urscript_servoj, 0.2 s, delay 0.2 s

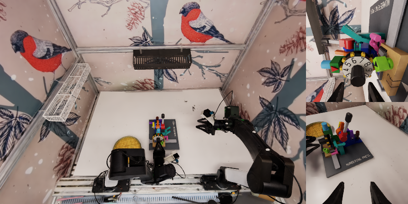R joints -9 72 48 -39 -55 -59, 282 -209 181, 37 77 -52, 90 -44 -1, 37. L joints -84 111 29 47 -82 56, 197 35 87, 100 -1 -9, -9 1 -100, 36. Camera -119 63 883, 64 0 -77, -2 -100 -1
servoj([-0.1529, 1.2605, 0.8292, -0.6748, -0.9569, -1.0290]) # right
rq_move(150) # right
servoj([-1.4724, 1.9414, 0.5050, 0.8276, -1.4248, 0.9772]) # left
rq_move(152) # left

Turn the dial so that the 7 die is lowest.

rq_move(152) # right
servoj([-1.4367, 1.9905, 0.4984, 0.9895, -1.3966, 1.0856]) # left
rq_move(151) # left
